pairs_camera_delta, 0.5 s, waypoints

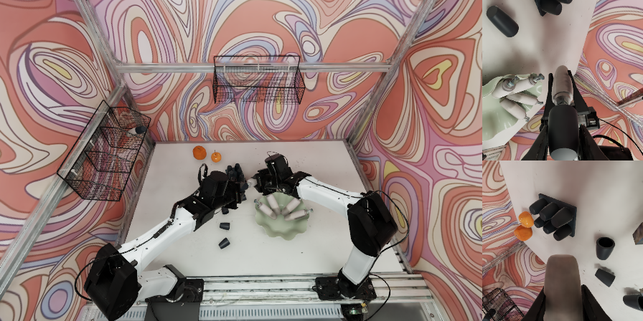R 58 88 902, -54 7 84, 20 98 4, 32. L 4 105 805, 57 -16 81, -7 -99 -15, 31. Camera 896, -1 -63 -78

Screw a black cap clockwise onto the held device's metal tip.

R: position x=-1 y=+1 z=-1 rotation rx=+0.0 ry=-0.3 rz=-0.1 grip=-32 | L: position x=+7 y=+2 z=+27 rotation rx=-2.7 ry=-6.1 rz=+1.5 grip=-7
